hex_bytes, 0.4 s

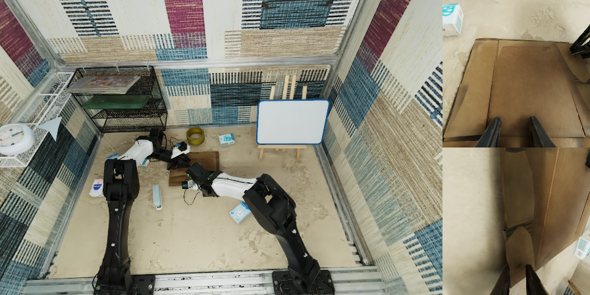R -70 880 500, -2 81 58, -4 -58 81, 20. L -182 876 602, 82 57 3, 4 -1 -100, 28. Camera 901, -2 79 62, 100 3 0

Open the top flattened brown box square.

7FF84E7D2800800800C83800800800800800800B31
